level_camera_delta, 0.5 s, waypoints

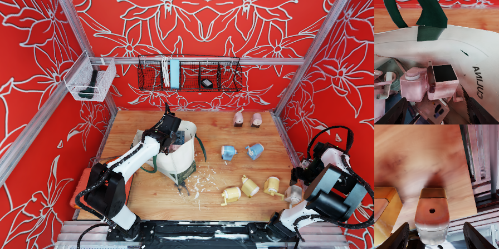R 527 792 305, -7 99 -15, 91 0 -41, 69. L -62 700 526, 12 76 64, 99 -8 -10, 77. Camera 880, 0 76 65, 100 0 0

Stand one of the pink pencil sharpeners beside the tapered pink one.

R498460499498500501501 L500500500500500500501
